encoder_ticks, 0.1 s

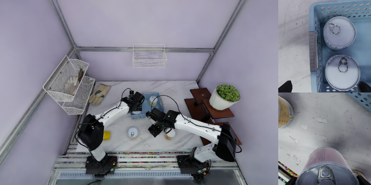R joints 54 85 65 -55 3 11, 186 -57 121, 18 18 -97, 68 -73 -1, 74. L joints -37 97 76 -45 -23 -36, 353 109 139, 53 6 -85, 6 -100 -4, 87. Camera -122 68 892, 63 -2 -77, -1 -100 1
2667,3014,2790,1423,2086,2178,74,1623,3151,2914,1539,1792,1638,87

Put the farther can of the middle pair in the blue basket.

2640,3028,2901,1324,2106,2237,60,1614,3096,2852,1567,1853,1714,88
